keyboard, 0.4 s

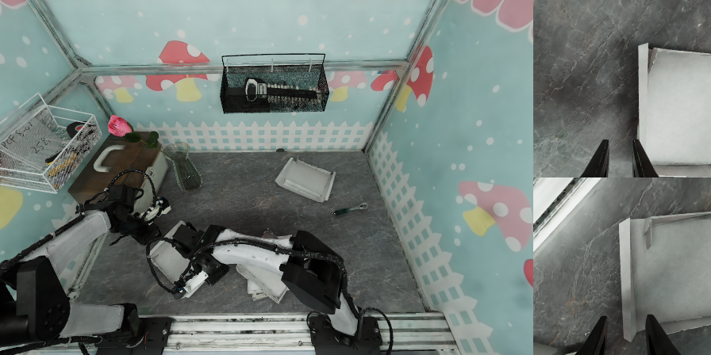R -182 728 200, -24 97 -3, -72 -16 68, 34. L -386 728 329, 16 96 22, 83 -1 -56, 18. Camera 796, 0 78 62, 100 0 0

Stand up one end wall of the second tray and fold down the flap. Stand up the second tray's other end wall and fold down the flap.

L> s1 x1
